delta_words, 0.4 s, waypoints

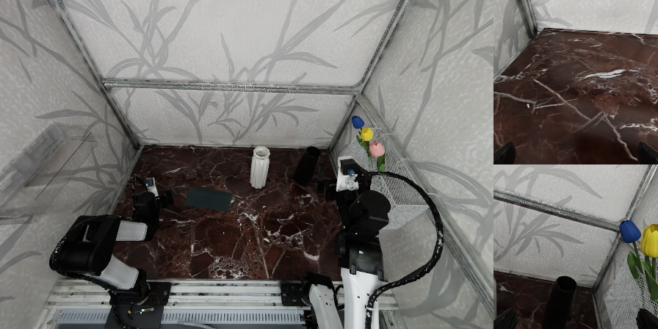R 284 459 362, 6 3 100, 96 -28 -5, 93. L -387 788 472, -24 37 90, 97 5 24, 93. Camera 865, 2 78 63, 100 -3 0

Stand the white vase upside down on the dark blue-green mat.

R left 106 down 114 away 68 tipnear 8 ccw 10 tipleft 9 open 1 L right 0 tipaway 0
